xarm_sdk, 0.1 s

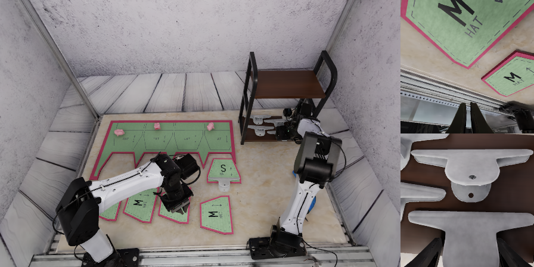R 471 -466 56, 46 0 -89, -3 -100 -2, 63. L 132 32 101, -28 -16 -95, 51 -86 0, 4. Camera -135 -36 892, 62 -2 -79, -7 -100 -3
right.set_servo_cartesian([470.9, -465.7, 55.7, -178.9, -27.6, -2.2])
right.set_gripper_position(616)
left.set_servo_cartesian([132.2, 32.3, 100.9, -179.9, 19.0, 30.4])
left.set_gripper_position(41)

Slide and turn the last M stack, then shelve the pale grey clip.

right.set_servo_cartesian([468.4, -466.4, 67.0, -179.5, -29.0, -1.9])
right.set_gripper_position(625)
left.set_servo_cartesian([132.1, 32.2, 100.9, -179.9, 19.0, 30.4])
left.set_gripper_position(34)
